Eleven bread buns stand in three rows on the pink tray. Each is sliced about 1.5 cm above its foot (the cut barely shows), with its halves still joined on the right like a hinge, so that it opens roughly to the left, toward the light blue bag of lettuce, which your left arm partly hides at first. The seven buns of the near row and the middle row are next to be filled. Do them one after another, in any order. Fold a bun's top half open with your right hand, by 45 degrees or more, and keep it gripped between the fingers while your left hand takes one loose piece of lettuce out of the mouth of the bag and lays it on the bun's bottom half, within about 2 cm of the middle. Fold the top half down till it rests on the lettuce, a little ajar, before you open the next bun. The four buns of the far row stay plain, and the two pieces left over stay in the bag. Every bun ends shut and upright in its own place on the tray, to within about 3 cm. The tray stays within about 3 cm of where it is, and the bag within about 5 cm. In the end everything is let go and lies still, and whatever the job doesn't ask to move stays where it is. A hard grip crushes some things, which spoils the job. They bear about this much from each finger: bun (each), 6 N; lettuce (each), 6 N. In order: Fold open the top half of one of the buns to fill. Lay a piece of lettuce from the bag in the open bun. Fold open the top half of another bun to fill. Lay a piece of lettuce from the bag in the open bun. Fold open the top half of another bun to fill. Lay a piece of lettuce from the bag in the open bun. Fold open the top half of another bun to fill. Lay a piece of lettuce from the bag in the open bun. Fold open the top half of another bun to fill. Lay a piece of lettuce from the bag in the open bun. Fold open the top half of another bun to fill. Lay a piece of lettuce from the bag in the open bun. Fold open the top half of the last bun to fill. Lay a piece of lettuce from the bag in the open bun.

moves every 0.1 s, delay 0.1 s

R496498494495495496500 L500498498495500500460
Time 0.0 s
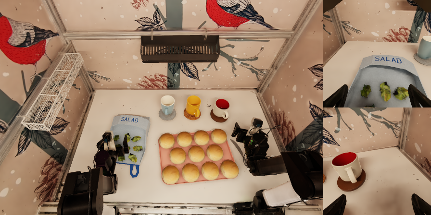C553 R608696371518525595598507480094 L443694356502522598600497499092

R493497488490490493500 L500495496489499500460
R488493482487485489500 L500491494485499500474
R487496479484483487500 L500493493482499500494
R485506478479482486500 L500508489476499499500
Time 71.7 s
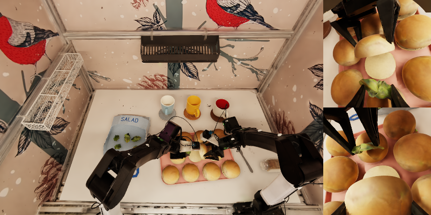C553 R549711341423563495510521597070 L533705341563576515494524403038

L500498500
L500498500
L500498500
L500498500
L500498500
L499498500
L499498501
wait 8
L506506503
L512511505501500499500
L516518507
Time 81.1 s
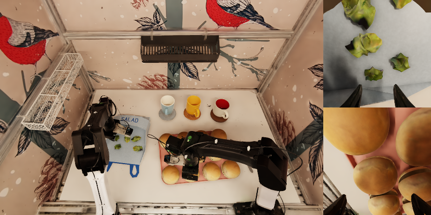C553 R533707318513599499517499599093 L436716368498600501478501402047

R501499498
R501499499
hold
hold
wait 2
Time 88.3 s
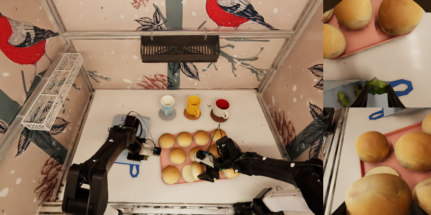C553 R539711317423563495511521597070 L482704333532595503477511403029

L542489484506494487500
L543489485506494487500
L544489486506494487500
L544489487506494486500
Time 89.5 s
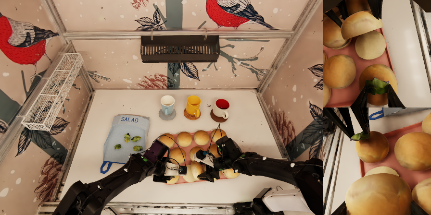C553 R539711317423563495511521597070 L513706314551585508486518403029

L520488508506497488500
L518490507505497488500
L517491508505498489500
L517492507504498489500
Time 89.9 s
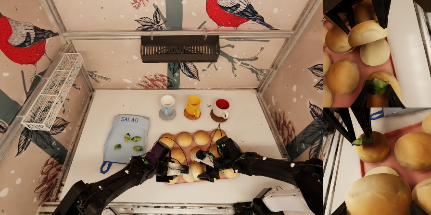C553 R539711317423563495511521597070 L516706315556582512490521403029

L515492506504499490500
L515492505504499491500
L516492505503499492500
L515492504503500493500
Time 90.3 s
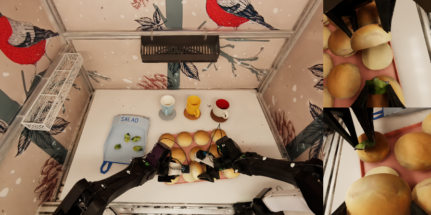C553 R539711317423563495511521597070 L518707316559580513492522403029

L512491504503499494500
L510489505504499494500
L509488505504499494500
L508489506504499494500
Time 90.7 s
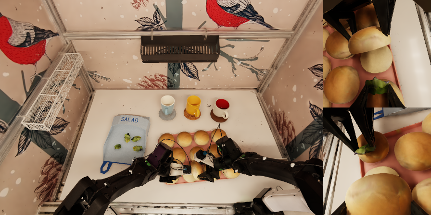C553 R539711317423563495511521597070 L520708316559580512491522403029

L508489506504499494500
L506490505503499495500
L504492502502500496500
L502494500
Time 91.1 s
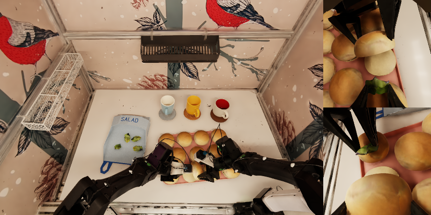C553 R539711317423563495511522597070 L521706317562577515493524403029

L501496499
L501497499
hold
hold
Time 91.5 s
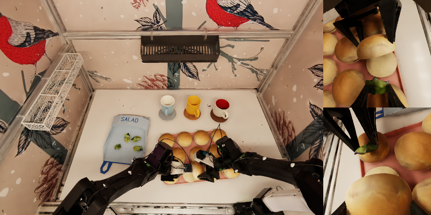C553 R539711317423563495511522597070 L522705317563576515493525403029

hold
L506505502501499500500
L513510505501499499500
L518516507
L518524508
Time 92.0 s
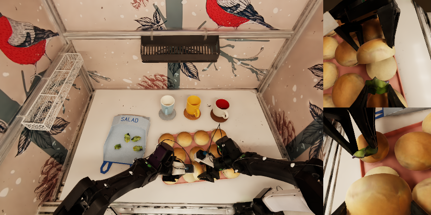C553 R539711317423563495511522597070 L525705317565574515493526404029

L517524508
L518522509502498501500
L514519509502498502500
L512517509501498502500
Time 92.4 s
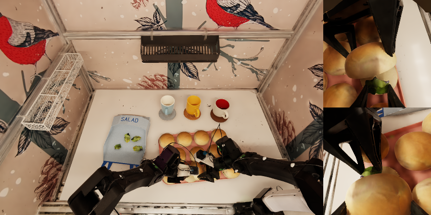C553 R539711317423563495511522597070 L530713317565575513492524403029

L508509510502498501500
L506503511503498500500
L505500511503498500520
L504500510502498501520
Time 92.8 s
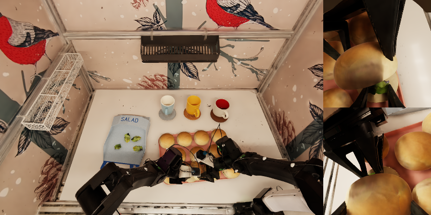C553 R539711317423563495511522597070 L531716317564576512492523403033

L503501509502498501511
L503502509502498502500
L501503507
L500502504
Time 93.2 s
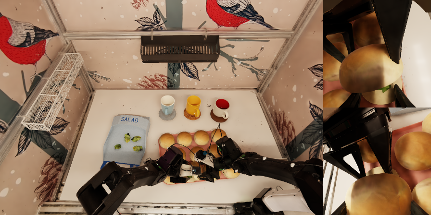C553 R539711317423563495511522597070 L532715318564576514492525403048

L497500500
L494498497499500501500
R503504500499501495500 L488493494498501502500
R507508499498503490500 L483488491498501502500
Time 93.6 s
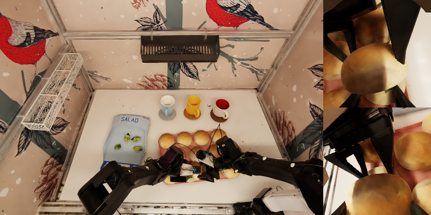C553 R539711316423564494511522597070 L532716319563576515493525403048

R507509499499503484500 L476479491497499502500
R505506502500503480500 L470475491496497501500
R503506502501502476500 L465474491494491502500
R503506502501503474500 L465474489492487502500
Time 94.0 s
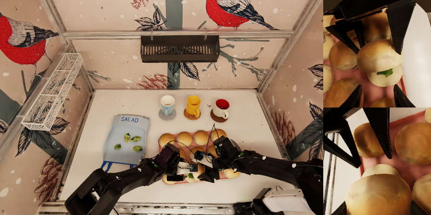C553 R540712316431572495514521597070 L527708319562576517497525403048

R504508502501503472500 L460483493490482503500
R505511502500503471500 L454493500488478505500
R506512501500503470500 L450501507487475506500
R508511501501503470500 L450504508486475506500
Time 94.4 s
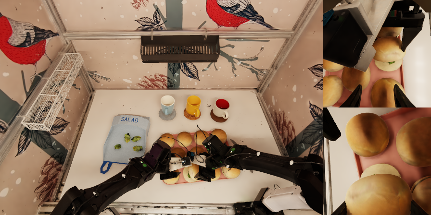C553 R538712316450586495517515597070 L517699320559577524514520403048

R508510501502503470500 L451503509487475505500
R509509501502503470500 L452501510487474504500
R508511501502503471500 L454498512488474503500
R507511501502502471500 L455496513489475503500
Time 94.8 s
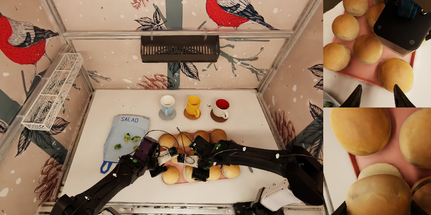C553 R536714316473596496520510598070 L502701325548583529539509408048

R505511502502502475500 L456496513489475503500
R503511502503501478500 L456497512489475503500
R504510502502501483500 L456498512489475503500
R505509501502501486500 L456501511488475503500
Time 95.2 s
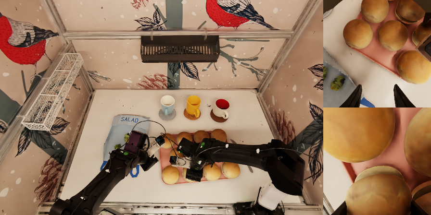C553 R534717317493600497521505598070 L489699332538587533562503421048

R506507501502501490500 L456503511487475503500
R505505501502500492500 L456503510487475503500
R505505501501500493500 L456503510487475503500
R504505501501500493500 L456503510487475503500
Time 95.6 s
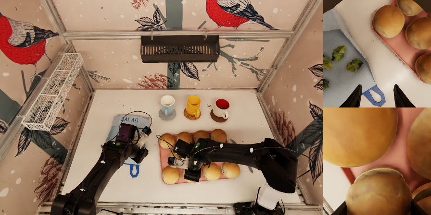C553 R534717317498600497522504598070 L475699338527591533580498441048

R504505501501500494500 L456503510487475503500
R504505501502500494500 L456504509487474503500
R504504501502500495524 L457504508487474503500
R504503501501500495524 L457504507487474503500
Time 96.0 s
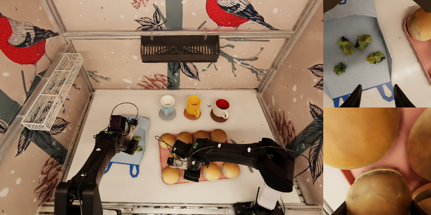C553 R534718317501600497522502598075 L462699345516594529593495464048

R504502500500500497514 L457505507486474503500
L457506507486474503500
R503497497499500499500 L457510506486474503500
R505496496498500498500 L458512505486474503500
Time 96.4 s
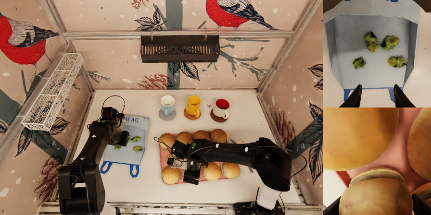C553 R535719317504600498522501598093 L449700352507597523599495490048

R508483495498500497500 L469522500486473503500
R509470495498500496500 L480531496486473503500
R501459500500499499500 L491533491489480502500
R494453504501498502500 L494529492493488502500
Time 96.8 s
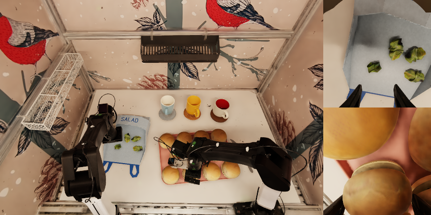C553 R536715316508600496522502598093 L440707355500599512599498516048

R495463503501498503500 L495517494496493501500
R491476511 L496515492497496501500
R488487519500499499500 L497517491496498501500
R488492518 L498515489496499501500
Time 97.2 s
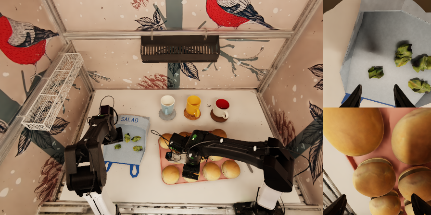C553 R532705319506600499522500598093 L439711356499599512597499523048

R487501522499498498500 L498513489495499501500
R490505522498497496500 L498509488495499500500
R492504518499497497500 L499508488495499500500
R492504517499497498500 L499508488495500500500
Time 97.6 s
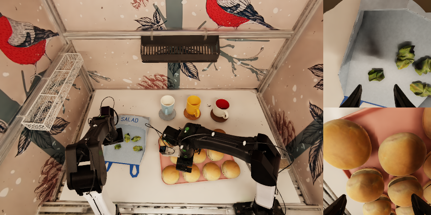C553 R526704327507600499522499598093 L439713357498599512597499524048

R494503515499497497500 L499508488495500500500
R494502514499497498500 L499507489495500500500
R495504514499497498500 L500505491496500500500
R498504511498497497500 L500502493
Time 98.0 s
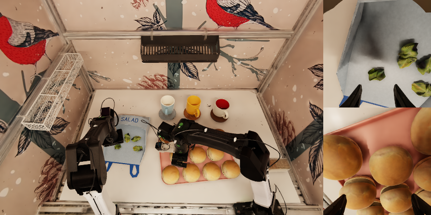C553 R522705331508600500520499598093 L439714355498600510597499524048

R497502511499497498500 L500501495
R497503510499498498500 L500500497
R500503508499498497500
R499503508499498497500
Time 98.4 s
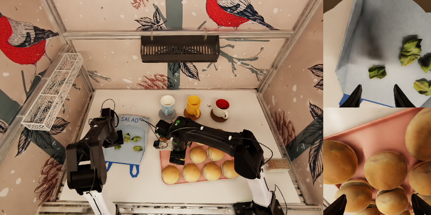C553 R520706334510600500519498598093 L439715354498600507597500524048

R500503507499498498500
R501503507498498498500
R501503507498498498500
R500502508499498498500
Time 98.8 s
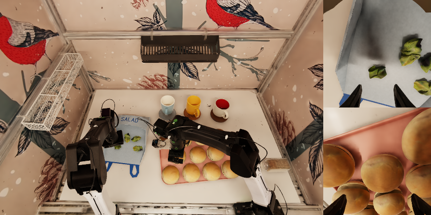C553 R519706336511599500519498598093 L439715353498600507597500524048

R501503505499498498500
R503502502498498498500
R503502501498498498500
R503502501
